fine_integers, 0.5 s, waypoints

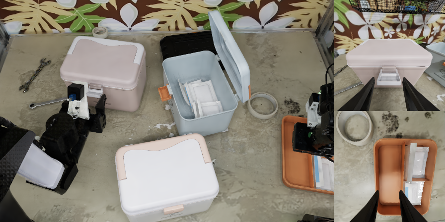R 244 -350 75, 28 -7 -96, -21 -98 0, 43. L 378 199 121, 97 -19 -15, -20 -98 -1, 58. Camera -98 16 789, 54 -2 -84, -3 -100 0
24414,-35031,7502,30556,-3275,4560,4300,37753,19859,12072,22850,-2400,19677,5849

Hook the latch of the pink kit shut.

24428,-35031,7505,30555,-3254,4562,4334,38179,19698,11679,23953,-2477,18362,5924
